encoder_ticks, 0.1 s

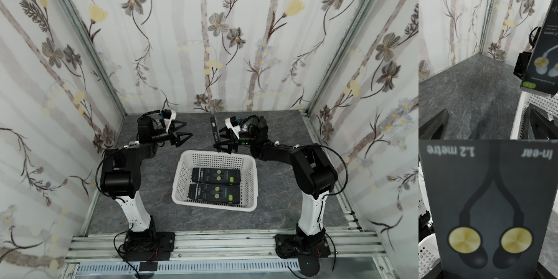R joints 25 113 66 43 -67 5, 365 37 211, -3 100 -3, 99 3 -15, 71. L joints 5 105 57 38 71 -5, 431 173 202, 37 -93 -8, -89 -38 25, 94. Camera -155 44 883, 61 3 -79, 2 -100 -2
2327,3333,2800,2539,1286,2107,71,2103,3244,2695,2486,2853,1986,94

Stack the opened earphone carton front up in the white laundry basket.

2344,3240,2763,2389,1361,1997,60,2158,3201,2666,2323,2843,2092,95
